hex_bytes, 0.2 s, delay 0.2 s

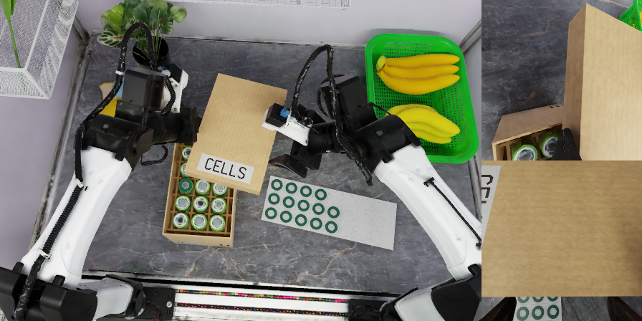R 83 677 284, -67 71 20, 28 -1 96, 85. L -91 674 329, 47 77 44, 88 -43 -20, 0. Camera 901, 0 94 34, 100 0 0

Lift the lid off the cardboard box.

7B18F27C17AE8008420ED8E38348DA7B87C7845FFF
